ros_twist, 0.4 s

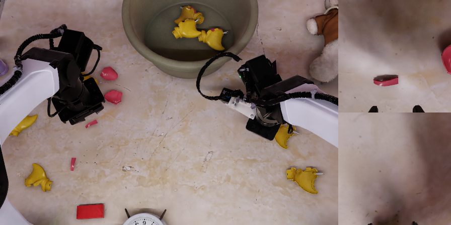R 321 -197 25, 22 -14 -96, 85 -46 26, 36. L 324 228 61, 4 -3 -100, 50 -86 5, 34. Camera -7 -1 850, 39 4 -92, 2 -100 -4

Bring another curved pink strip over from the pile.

right_twist: {linear: {x: 0.000, y: 0.000, z: 0.000}, angular: {x: 0.00, y: 0.00, z: 0.00}}
right_gripper: {position: 0.037}
left_twist: {linear: {x: -0.001, y: -0.001, z: 0.000}, angular: {x: 0.00, y: 0.00, z: 0.00}}
left_gripper: {position: 0.034}
